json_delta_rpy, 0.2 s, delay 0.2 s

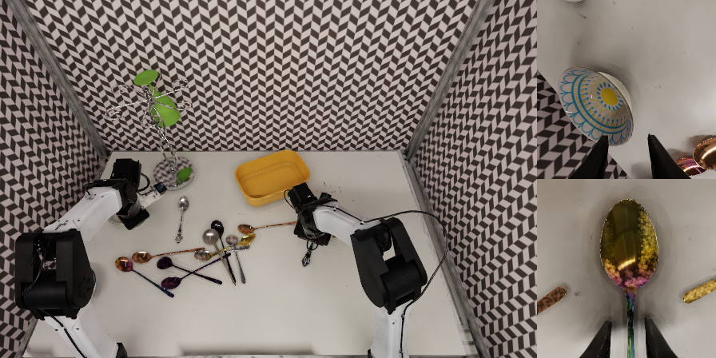R 386 -182 15, 29 -15 -94, -40 -92 3, 31. L 414 365 85, 30 30 -91, -64 -64 -42, 38. Camera -88 -41 889, 62 0 -78, 0 -100 0

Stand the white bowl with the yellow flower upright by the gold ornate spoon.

{"right": {"grip": 0.34}, "left": {"position": {"x": 2.0, "y": 2.6, "z": -8.0}, "rotation": {"roll": 0.0, "pitch": 0.0, "yaw": -0.2}, "grip": 0.00}}
